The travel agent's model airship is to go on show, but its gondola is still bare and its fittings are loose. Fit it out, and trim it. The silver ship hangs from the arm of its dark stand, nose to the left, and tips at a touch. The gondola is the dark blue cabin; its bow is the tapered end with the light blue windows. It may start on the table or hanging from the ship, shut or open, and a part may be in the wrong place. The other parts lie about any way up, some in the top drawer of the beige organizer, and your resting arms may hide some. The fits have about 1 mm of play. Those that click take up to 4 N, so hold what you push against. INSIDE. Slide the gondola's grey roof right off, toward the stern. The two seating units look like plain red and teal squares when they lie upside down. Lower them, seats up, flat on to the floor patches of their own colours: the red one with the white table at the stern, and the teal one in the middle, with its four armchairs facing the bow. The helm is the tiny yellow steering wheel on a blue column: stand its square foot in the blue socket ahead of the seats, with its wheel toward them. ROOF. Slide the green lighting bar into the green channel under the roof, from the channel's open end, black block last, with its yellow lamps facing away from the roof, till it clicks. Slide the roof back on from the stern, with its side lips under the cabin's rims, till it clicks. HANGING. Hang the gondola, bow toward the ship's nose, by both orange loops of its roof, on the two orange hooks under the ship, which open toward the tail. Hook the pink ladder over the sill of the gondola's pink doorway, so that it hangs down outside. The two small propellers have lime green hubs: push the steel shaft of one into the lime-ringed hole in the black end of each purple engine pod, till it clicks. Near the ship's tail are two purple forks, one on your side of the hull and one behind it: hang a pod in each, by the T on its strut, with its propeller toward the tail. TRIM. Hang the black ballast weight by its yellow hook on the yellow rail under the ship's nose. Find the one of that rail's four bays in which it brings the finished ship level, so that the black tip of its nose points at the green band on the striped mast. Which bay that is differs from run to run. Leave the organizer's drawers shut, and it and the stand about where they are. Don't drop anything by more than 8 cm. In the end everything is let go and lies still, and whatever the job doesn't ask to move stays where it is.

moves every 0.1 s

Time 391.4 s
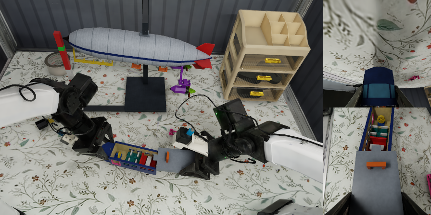C551 R520659326431572504510504599066 L473664338547588491525496597041

R502504493
R502504495
R502504495
R502504495
R502504495
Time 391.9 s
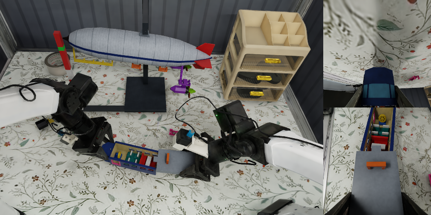C551 R521659326430572504510504599066 L473664338547588491525496597041

R501502497
R501502497
R501502498
R501502498
R501502498
R501502498
R501501498
R501501498
R501501498
R500501498
R500501498
R500501498
R501501498
R501501498
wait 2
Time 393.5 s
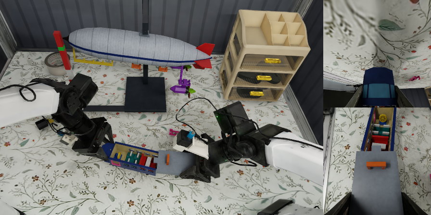C551 R521660325430572504510504599066 L473664338547588490525497597041

hold
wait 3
R499501499500502500490
R499501498500503500490
R498501498500504500490
R497501499500505499490
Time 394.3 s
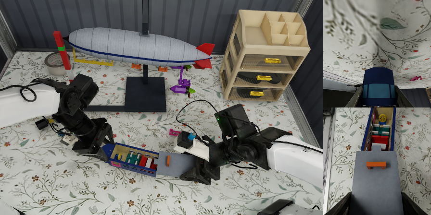C551 R521660324430571504512505599066 L473664337547588490526498597041

R496501500501505499490
R496501500501506499490 L500499502
R496501500501506500490 L501499503
R497501500501506500490 L501499503
R496501502501505500490 L501499502
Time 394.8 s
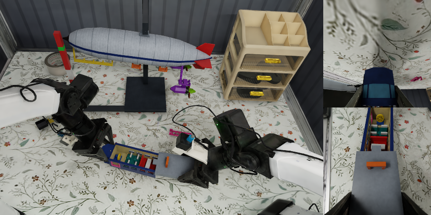C551 R520660323430571509518505598066 L473664337546588489526498597041

R494500502502505500490 L501499502
R493500504502504499490 L501499502
R492499504503504499490 L501499502
R492498505503503500490 L502499502
R491498505503503500490 L502499502
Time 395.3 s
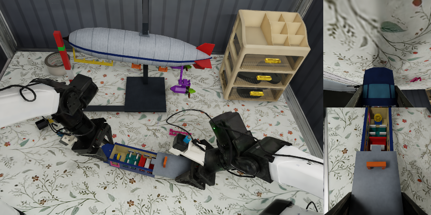C551 R518661323432572512522504597066 L472664337546588490526498597041

R493497505503502501490 L503499501
R493497505503501501490 L503499500
R494497504 L503498500
R494497504 L503498500
R494497504 L503498500
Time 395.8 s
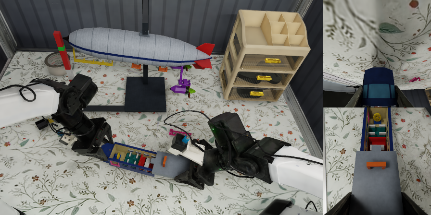C551 R518661323433573514523503597066 L472664338546588491525497597042

R494497503 L502498499
R494496503 L502498500
R495496502 L502498499
R496496502 L502498499
R496496502 L502498499
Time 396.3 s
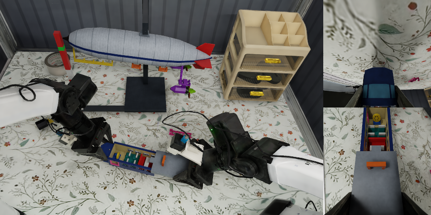C551 R517660324433572515524502597066 L472664338547588491525497597042

R497497501 L502498499
hold
R502501499 L497501499
R502501498 L497501499
R502501498 L497501499
R503500499499501499490 L497501499
R503498500499501498490 L497501499
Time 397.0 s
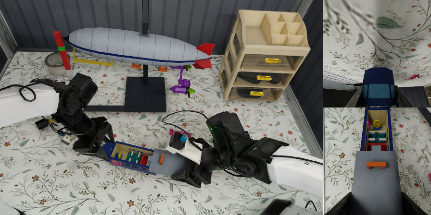C551 R516660324431571515523501597066 L473664338549587491525496597042

R500498501 L497501499
R498497503500502498490 L497501500
R495498504 L497501500
R493497506 L498501501
R491497508 L499500502
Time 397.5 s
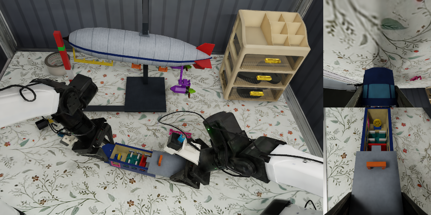C551 R515660323432572514523503597066 L473664337547588489525498597042

R490496509 L500500503
R489495509502502500490 L501499503
R487493510502503501490 L503498504
R486492510502502502490 L503498503
R484491510503502503490 L504498503502501498490
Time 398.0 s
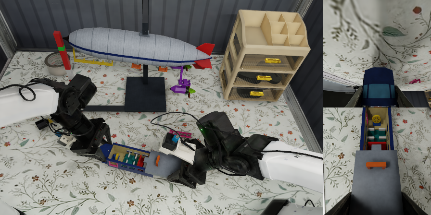C551 R513662324435575513524503597066 L471665337545589490524499597042

R486490509503501504490 L505497502501501497490
R487488509503501504490 L507497501501502497490
R488487509504501505490 L508496501501502496490
R488487508504501505490 L508496501501502496490
R488486508504501505490 L508496501501502496490
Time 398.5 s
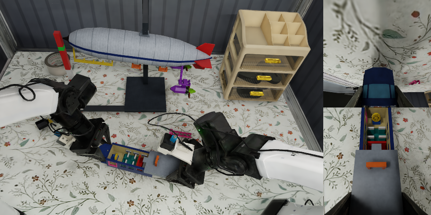C551 R513663324436576513524503597066 L471665337544589490524499597042

R488486508504501505490 L508496501501502496490
R489486508504501505490 L508496501501502496490
R489486509504500505490 L508496501501502496490
R486486509504500505490 L508496501501502496490
R483486510504500505490 L508496501501502496490
R482485510504500505490 L508496501501502496490
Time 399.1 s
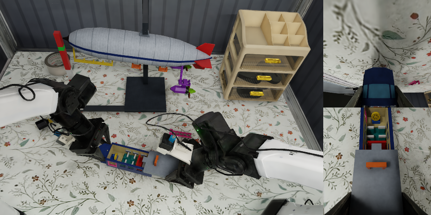C551 R512663324437577513525503597066 L470665338543590491524499597042

R480484510504500506490 L509496501501502496490
R478483510504500507490 L510496500501502495490
R478482511504500508490 L511495500501502495490
R476481511504500508490 L511495500501502494490
R474479512505500509490 L512495500501502494490
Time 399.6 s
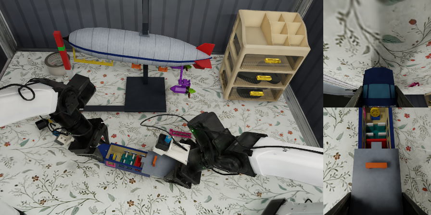C551 R511665325440579513525503597066 L469665338541591491523499597042

R474478512505500510490 L513494500501502493490
R472477513505499510490 L514494500501502493490
R470475513506499511490 L515494500500503493490
R470475513506499511490 L515493500500503492490
R469474513506499512490 L516493499501503492490
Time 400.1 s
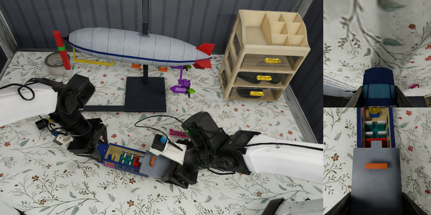C551 R510666325442581512526504596066 L468666338540591491523500597042

R468473514506499512490 L517493500501503492490
R468473515506498512490 L517493500501503491490
R468473515506498512490 L517493500501503491490
R469475514506499511490 L516493500501502492490
R476480511505500509490 L508496500500501496490
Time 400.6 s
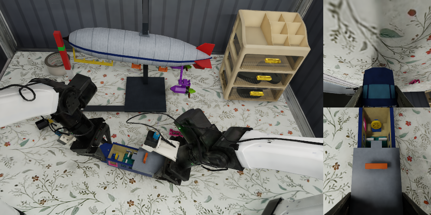C551 R504664326440579512525503597066 L471665338544589491525497597042

R477481511505500509490 L507497500500501496490
R477483511504500508490 L504497500
R478483511504500508490 L503498501
R478484511504500507490 L502498500
R479485510504500507490
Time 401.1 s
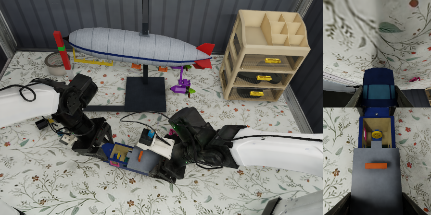C551 R501663327439579513525503597066 L473664338546588491525497597042

R480486510504500506490
R483486509503500506490
R486487508503500506490
R488487507503500506490
R488487507503500506490
R488487507503500506490
R489488507503500506490
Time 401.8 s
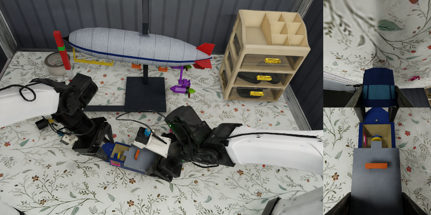C551 R499663328439578513525503597066 L473664338547588491525497597042

R489488506503500506490
R490488506503500506490
R490488505503500506490
R491488505503500505490
R492489505503500505490
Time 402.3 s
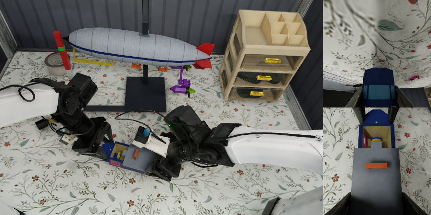C551 R498662328438578513524503597066 L473663338547588491525496597042

R493490505502500505490
R493490505502500504490 L500502500
R494491504502500504490 L500502499
R495492504502500504490 L499503499
R495492503502500504490 L499503499
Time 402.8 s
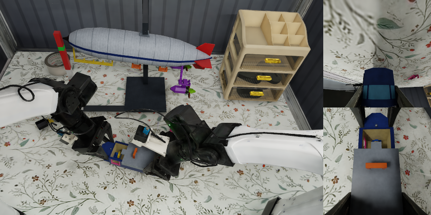C551 R497661329437577514525502597066 L473663338548587491525496597042

R496493503501500503490 L499503499
R496494502501500503490 L498504499
R497494502 L498504499
R497494502 L498504499
R494495503502500502490 L498504499
R492495503504500502490 L498504499
R489495504504500501490 L498504499
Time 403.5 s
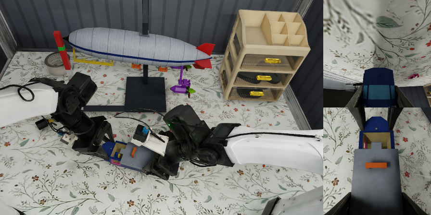C551 R496661329436575515525501597066 L474663338549587491525496597042

R488496504504500501490 L498504499
R493499504 L496506500499499504490
R495501503 L494507500499499505490
R496502503502500497490 L493507500499499505490
R497503502501500497490 L492507500499499505490
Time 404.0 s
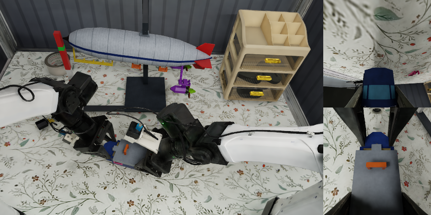C551 R491659331434573516525501597066 L475662338551585491526495596042

R497503502502500497490 L492507500499499505490
R497503502502500497490 L493507499499499505490
R497503502502500497490 L493507499499499505490
R500502502502500496490 L494506499499499504490
R503502501502500496490 L494506499499499504490
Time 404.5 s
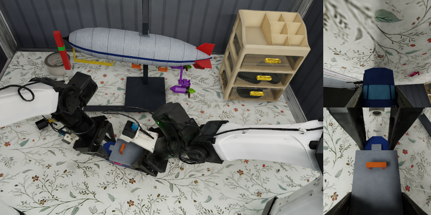C551 R489659331434573516525501597066 L474662338550586491526495596042

R504502501502500496490 L495506499499499504490
R504502501502500496490 L495505499499499503490
R504502501502500496490 L495505499499499503490
R504502501502500496490 L496505499499499503490
R504502501502500497490 L496505499499499503490
R504503501502500497490 L496505499499499503490
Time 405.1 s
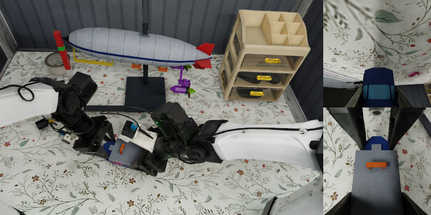C551 R489659331434574516525501597066 L474662338550586491526495597042

R504503501 L496505499499499503490
R504503500 L496505499499499503490
R504503500 L496505499499500503490
R504503500 L496504498499499503490
R503502499 L495504498499499503490
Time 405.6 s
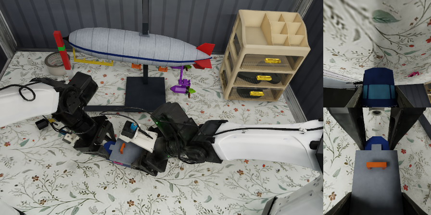C551 R489659331435574518525499597066 L475662338550586491526495596042

R503502499 L495504498499499503490
R503502499 L495503498499499503490
R500502499 L496503498499499503490
R498502500 L496503498
R495502501 L496503498
R493502502 L496503498
R491502502 L497502498
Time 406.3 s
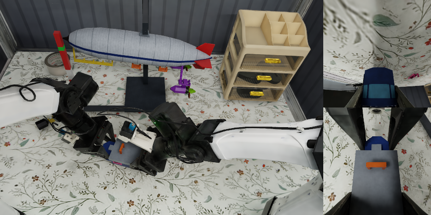C551 R488660332436575517525499597066 L474663338548587492526495596042

R490501502 L499501497
R490500503 L501500497
R489500503 L503499497
R491499503 L504498497499501497490
R492498503 L506497498499501496490
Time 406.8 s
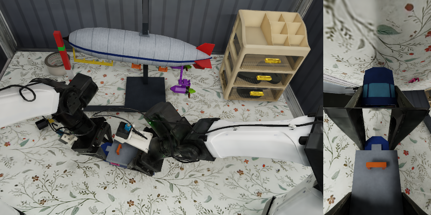C551 R487661332437576516524499597066 L472664338545589492525496597042

R493498503 L506496499499501496490
R493497503 L506496499499501496490
R493497503 L506496499499501496490
R493497504 L505496499500501496490
R494497503501501503490 L505496500500500497490
R494497503501501503490 L505496499500500497490
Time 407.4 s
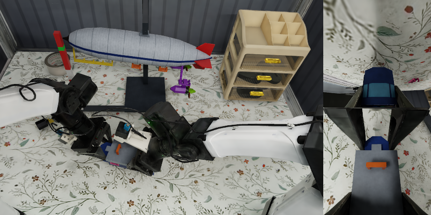C551 R486661332438576516524499597066 L472665338545589492525496597042

R495497503501501503490 L506496499500500497490
R495497503 L506496499500500497490
R495497503 L506496499500500497490
R495497503 L506496500500500497490
R498498502500500501490 L503498500500500498490
R501500500500500500490 L500500500500500500490
R500500500500500500517
R501500500500500500517
R503503499499500499513
R518521493495501492500 L504493502502501497490
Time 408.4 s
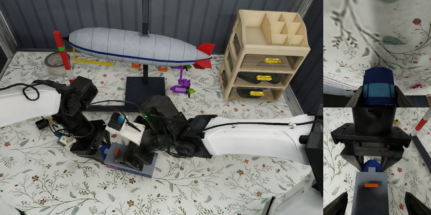C551 R479652334429568521523495597082 L470667337542590490525500597042

R526532489492502488500 L506490503503501496490
R528534488491502487500 L506491503503501496490
R527534488491502487500 L506491503503501496490
R525530489492501488500 L505491503503501497490
R519521491494501490500 L505492503503501497490
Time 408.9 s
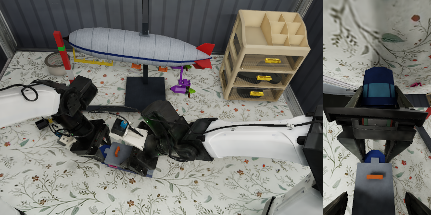C551 R482657332432571518523497597082 L470666337542590490525499597042

R514514495496501493500 L504494503502501497490
R513504496497501495500 L503496503
R513497497498501497500 L502498503
R515488497 L501498503
R516484495 L500499503
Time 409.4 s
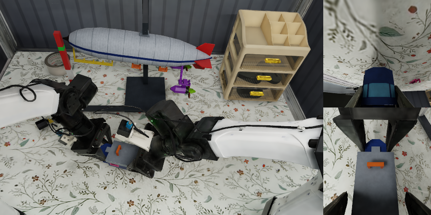C551 R488657331436575517525499597082 L472665338545589491526497597042

R514484496504499498487 L486497506500494501490
R511485498508499496487 L472495510500489501490
R507492499508499495493 L470495509500488502490
R499498505513500494500 L464495510499487502490
R490501509518500493500 L463497509497487503490
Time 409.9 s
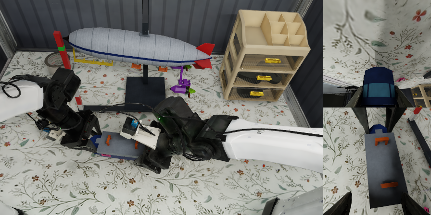C551 R491652331438575523525491597070 L464662343546589499514493599042

R487501510517500494500 L468499506496489503490
R483501515520501495500 L467496512497488503490
R480500520523502496500 L468494517498488503490
R480497518521501497500 L473496515498490503490
R479496520523501497500 L472497520498489503490
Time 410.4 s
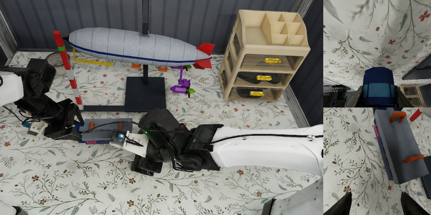C551 R487655333444574538521468592070 L451657351545589509496492600042

R478494521524502497500 L473500521496489503490
R479494519522502498500 L476502518495490503490
R478493519523502498500 L474501522495489503490
R476490521525502499500 L475499524494488503490
R478490519522502499500 L478501521494489503490
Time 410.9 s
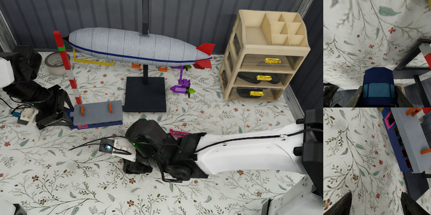C551 R482657337449566554517446582070 L442653362544589514484492598042

R476490519524501499500 L485505511494491503490
R474488521527502499500 L491509500494495503490
R470488522530502498500 L494511495493496503490
R469488522531502498500 L494511495494497503490
R469485523532502498500 L494511496494497503490
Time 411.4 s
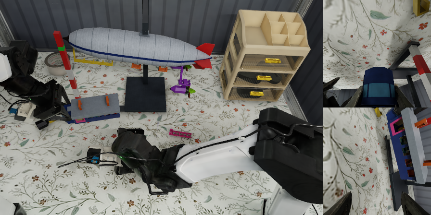C551 R476660342452555569510426566070 L441652364543589516480492598042

R470482523533502499500 L494511497495497503490
R470481521533502499500 L495510497495498502490
R471481520533502499500 L496506498497498502490
R472480518532502500500 L497503498
R476480515529502501500 L499501499
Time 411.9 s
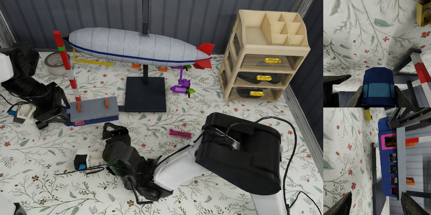C551 R466661350454529584501406533070 L439655363541591513478496597042

R480480512525502502500
R485480507518502503500
R487482505515502504500
R488486504513502503500
R488492504513502502500
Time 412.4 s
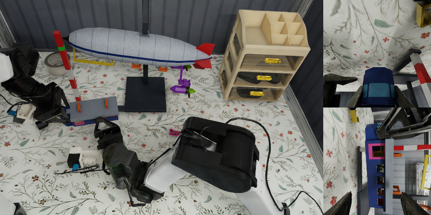C551 R461657354454512588500401514070 L439655363540591513478496597042

R489496504512501501500
R489497503512501501500
R491495503510501502500
R493495502508501503500
R496495501505501503500
